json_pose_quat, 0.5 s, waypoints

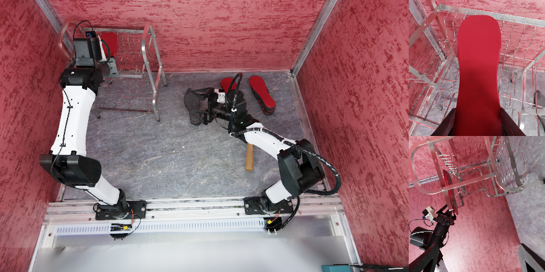R 362 -9 255, 48 87 -15, -28 -1 -96, 94. L 466 312 354, 79 15 -59, 17 -98 -1, 48. Camera -148 -24 955, 46 -2 -89, -4 -100 1
{"right": {"position": [0.362, -0.009, 0.255], "rotation": [0.646, -0.707, 0.275, -0.085], "gripper": 0.094}, "left": {"position": [0.466, 0.312, 0.354], "rotation": [0.043, -0.889, -0.076, -0.449], "gripper": 0.048}}

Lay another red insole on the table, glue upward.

{"right": {"rotation": [0.646, -0.706, 0.275, -0.086], "gripper": 0.095}, "left": {"position": [0.313, 0.260, 0.384], "rotation": [-0.032, -0.873, -0.080, -0.480], "gripper": 0.033}}
